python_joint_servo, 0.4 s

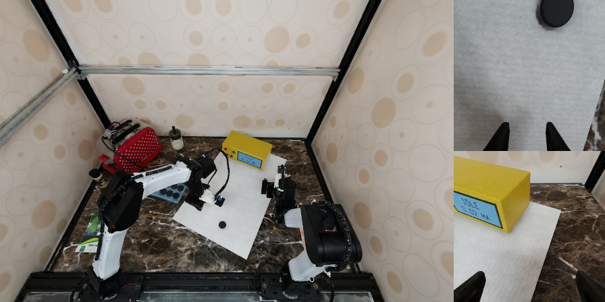R joints 2 90 23 42 7 0, 389 -310 88, 90 -8 -42, -8 -100 4, 94. L joints -40 122 94 -61 9 72, 291 21 50, -9 -12 -99, -92 39 4, 36. Camera -115 -70 845, 67 -2 -74, -1 -100 2
right.servo_j([0.039, 1.570, 0.402, 0.733, 0.113, 0.001])
right.gripper.move(0.094)
left.servo_j([-0.697, 2.128, 1.635, -1.068, 0.154, 1.260])
left.gripper.move(0.036)

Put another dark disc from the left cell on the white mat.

left.servo_j([-0.316, 2.140, 1.725, -1.178, 0.170, 1.644])
left.gripper.move(0.037)
